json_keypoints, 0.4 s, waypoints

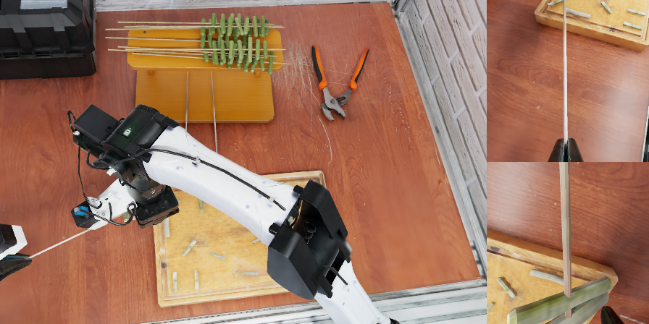R 252 67 103, -4 2 -100, 90 44 -2, 51. L 160 263 110, 32 -66 -68, -90 -44 0, 1. Camera -4 -5 872, 40 -11 -91, -5 -99 10
{"right": {"points": [256.5, 63.7, 223.3, 220.2, 51.0, 104.1, 284.2, 82.2, 102.6]}, "left": {"points": [121.4, 342.3, 191.1, 150.3, 258.0, 110.1, 169.1, 267.1, 110.1]}}

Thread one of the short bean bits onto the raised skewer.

{"right": {"points": [258.2, 61.3, 232.3, 222.3, 48.9, 112.9, 287.5, 81.0, 112.0]}, "left": {"points": [121.3, 343.6, 189.4, 148.7, 263.1, 104.0, 166.7, 271.8, 104.0]}}
